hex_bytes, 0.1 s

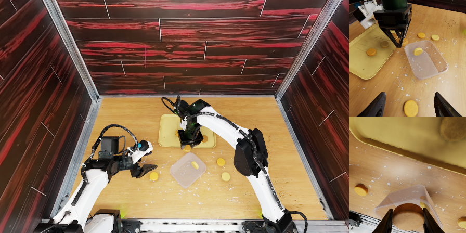R 46 785 444, -17 98 -13, 96 19 21, 40. L -105 727 350, 80 50 33, 39 -2 -92, 64. Camera 885, -1 78 62, 100 1 0

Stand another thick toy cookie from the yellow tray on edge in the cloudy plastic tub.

78983B78F9197D179F9D78858978FF80480680648A
